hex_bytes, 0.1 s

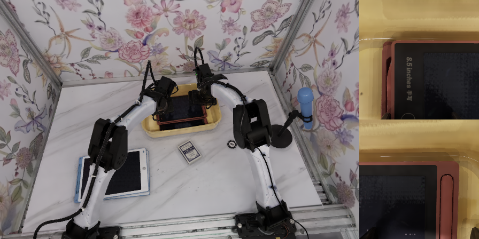R 74 813 630, -17 92 34, 98 14 13, 76. L -97 809 597, -2 87 50, 99 -6 15, 50. Camera 847, -2 84 55, 100 2 0

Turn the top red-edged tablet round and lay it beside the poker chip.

80F79D7E284680D7ED2D081186F7E87988187F576F
